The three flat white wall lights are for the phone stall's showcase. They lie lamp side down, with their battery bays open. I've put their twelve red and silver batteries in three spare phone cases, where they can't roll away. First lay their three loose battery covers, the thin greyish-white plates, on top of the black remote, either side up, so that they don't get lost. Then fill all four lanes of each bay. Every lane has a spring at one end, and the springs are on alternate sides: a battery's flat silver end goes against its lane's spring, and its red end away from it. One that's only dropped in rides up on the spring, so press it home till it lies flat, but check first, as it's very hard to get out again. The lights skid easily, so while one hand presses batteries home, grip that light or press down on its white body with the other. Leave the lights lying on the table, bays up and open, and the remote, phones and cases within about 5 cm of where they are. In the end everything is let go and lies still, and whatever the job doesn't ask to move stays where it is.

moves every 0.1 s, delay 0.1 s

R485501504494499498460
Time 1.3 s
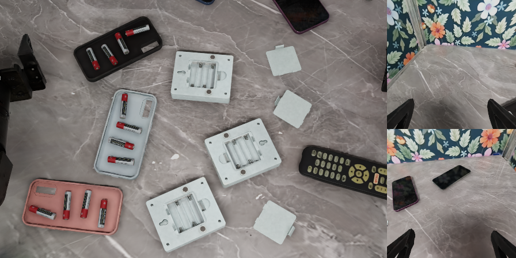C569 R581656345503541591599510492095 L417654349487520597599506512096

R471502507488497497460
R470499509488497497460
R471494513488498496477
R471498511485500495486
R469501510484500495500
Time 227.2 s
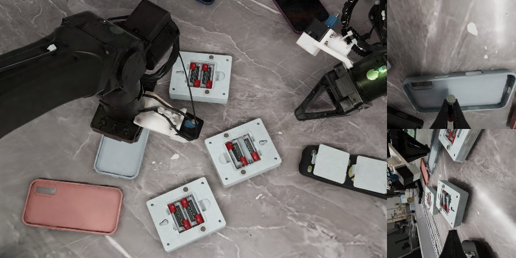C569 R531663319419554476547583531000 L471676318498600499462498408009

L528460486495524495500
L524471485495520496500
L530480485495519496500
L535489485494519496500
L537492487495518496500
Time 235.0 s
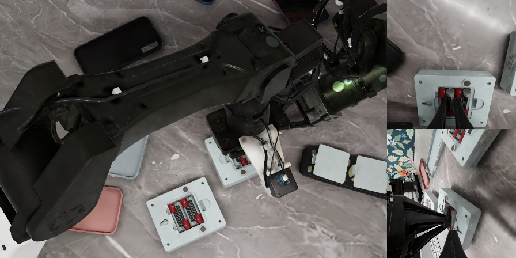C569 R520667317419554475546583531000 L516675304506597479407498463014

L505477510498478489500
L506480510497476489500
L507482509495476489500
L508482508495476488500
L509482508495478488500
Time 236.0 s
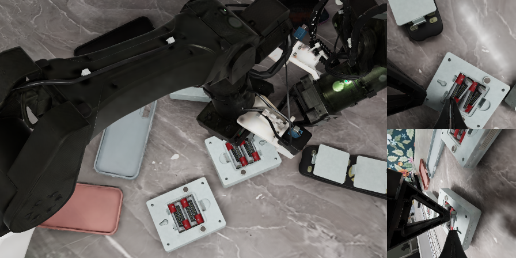C569 R519667317419554476546583532000 L518673309526593475434499425005

R491503498504499501500 L503496500499499497500
R493502499503500501500 L503496500
R496501499 L503496500
R497499500 L503496501
R498499499 L503496501
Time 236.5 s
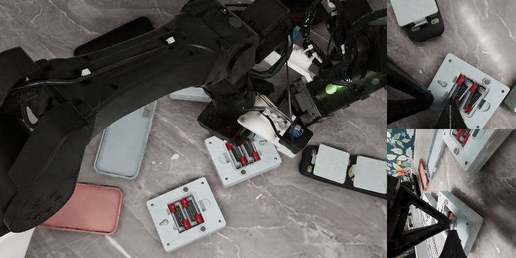C569 R517668317419554476545582535000 L518673309527593475435499424004

R498499499 L503496501
R498498498 L502497501
R498497499 L502497500
R499497500 L501498500
R499496501 L500498500
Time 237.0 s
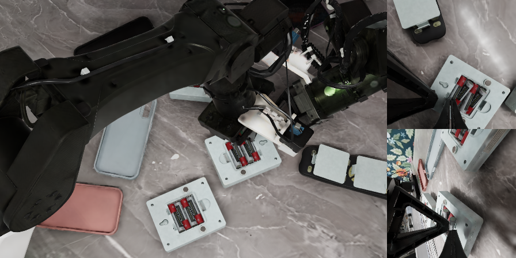C569 R517669317419554476545582534000 L519673309529592474435499424004

R499496501 L500498500
R500496501 L500498500
R500498500 L500497500
L500497500
L500498500
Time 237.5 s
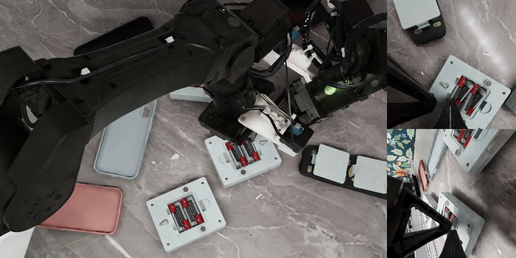C569 R517668317419554477545582535000 L519673309529592474435499424004

L500498500
L500498500
L500498500
L500498500
L500498500
L500498500
L500498500
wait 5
R501505499498500499500
R502511498496500499500
R502511498496500499500
R502515497495501498500
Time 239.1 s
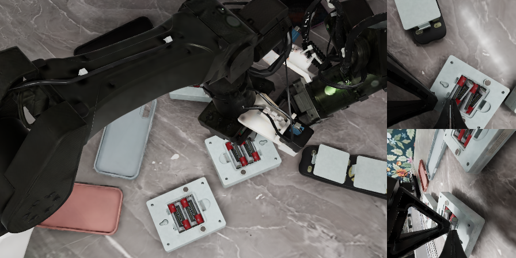C569 R517668317419554477545582535000 L519672309529592475435500424004

R503517497494501498500
R503518497493501498500
R504517499495501497500
R505516500497501496500
R505515500498501496500
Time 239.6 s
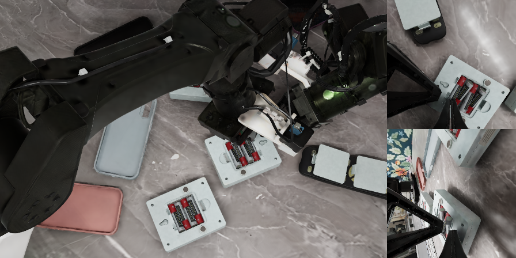C569 R517671316420554475546583532000 L519672309529592474435500424004

R506517499498501495500
R506517499498500495500
R505516500498500495500
R504515501499500495500
R504515501498500495500
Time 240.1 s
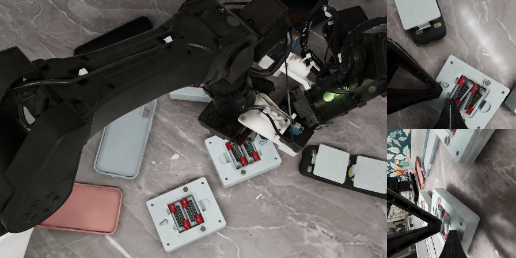C569 R517672315420554475546583532000 L519672309529592474435500424004

R505515501498501495500
R505515501498501495500
R505514501499500495500
R505514501499500495500
R505514501499500495500
R505514501500500495500
R505514501500500494500
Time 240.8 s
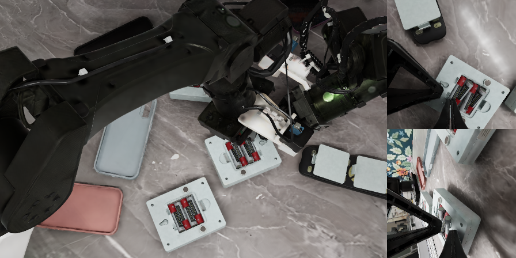C569 R517672315419553474545584531000 L519672309529592474435500424004

R505514501500500494500
R505514501500500494500
R505514501500500494500 L498510499498500502500
R505514501500500494500 L496519498497500504500
R505514501500500494500 L492529496495500507500
R505514501500500494500 L487538494494500510500
R505514501500500494500 L483545492493500513500
R506514501500500494500 L480546491493500514500
R505514501500500494500 L480545491493500514500
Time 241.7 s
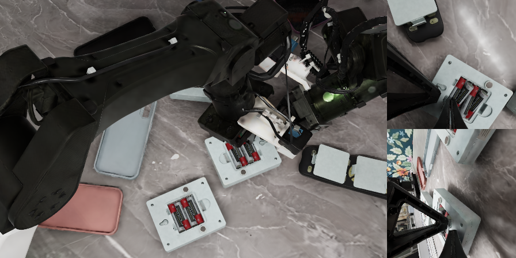C569 R517672315419553474545584531000 L518675309528592473435497424004

R505514501500500494500 L480544490493500514500
R505514501500500494500 L485530493495500510500
R505514501500500494500 L491518496497500506500
R505514501500500494500 L496507498499500503500
R505514501500500494500 L501497501501500499500
R505514501500500494500 L503483502503500497500
R505514501500500494500 L505470504506500494500
R505514501500500494500 L505472494505500494500
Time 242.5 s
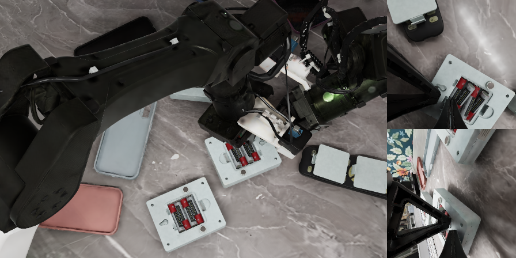C569 R517672315419553474545584531000 L518675309528592474435498424004

R506514501500500494500 L505479486504500496500
R506514501500500494500 L504493481
R505514501500500494500 L506501482
R505514501500500494500 L505503487
R505514501500500494500 L503502495
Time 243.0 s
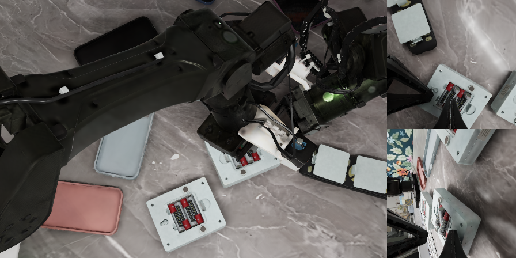C569 R517672315419553474545584531000 L519669303530592475434501424004

R505514501500500494500 L503502501501499499500
R505514501500500494500 L502504503501500500500
R505514501500500494500 L502507503
R505514501500500494500 L501509502500500501500
R506514501500500494500 L501510502
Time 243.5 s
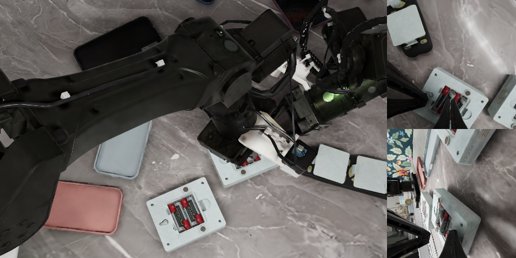C569 R517672315419553474545584531000 L519670302531592475435501424004

R506514501500500494500 L500509502
R505514501500500494500 L500509502
R505514501500500494500 L500509502
R505514501500500494500 L501509501
R505514501500500494500 L501509501
R505514501500500494500 L500509501
R505514501500500494500 L500509501
R505514501500500494500 L499507501
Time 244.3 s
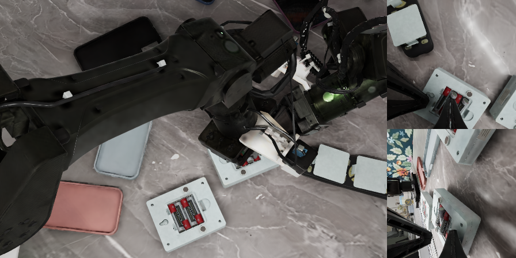C569 R517672315419553474545584531000 L519671302531592475435501424004

R505514501500500494500 L500504501
R506514501500500494500
R506514501500500494500
R505514501500500494500
R505514501500500494500 L498509499498500502500
R505514501500500494500 L496518498496500504500
